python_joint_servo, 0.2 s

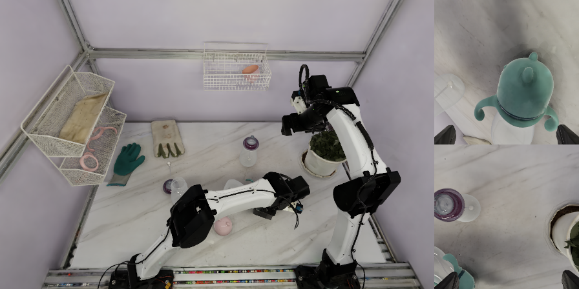R joints 9 112 130 -83 -1 0, 429 -229 276, 40 8 -91, 17 -98 -1, 89. L joints -69 127 114 -64 -28 44, 249 -116 107, 50 -1 -87, -82 34 -47, 86. Camera -143 82 870, 65 -3 -76, -2 -100 2
right.servo_j([0.154, 1.952, 2.270, -1.456, -0.013, -0.005])
right.gripper.move(0.089)
left.servo_j([-1.203, 2.224, 1.993, -1.119, -0.485, 0.770])
left.gripper.move(0.086)

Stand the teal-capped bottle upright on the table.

right.servo_j([0.154, 1.958, 2.272, -1.456, -0.010, -0.001])
right.gripper.move(0.090)
left.servo_j([-1.221, 2.283, 2.063, -1.255, -0.519, 0.784])
